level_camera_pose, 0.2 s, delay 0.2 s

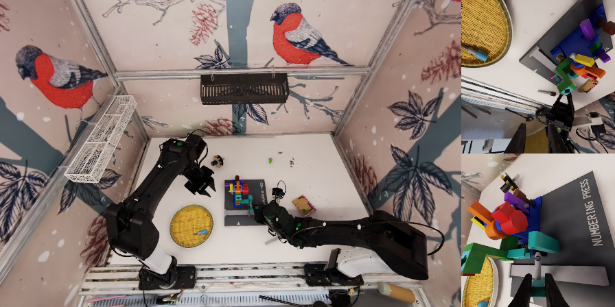R 97 789 358, -44 56 70, 79 61 1, 11. L -84 667 366, 42 90 -10, 65 -21 73, 22. Camera 883, -1 77 64, 100 1 0
R524697340456556570579561501011 L479667341542590490565479573022

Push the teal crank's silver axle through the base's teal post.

R524696340456555571579562502000 L479667341542590490565479573021
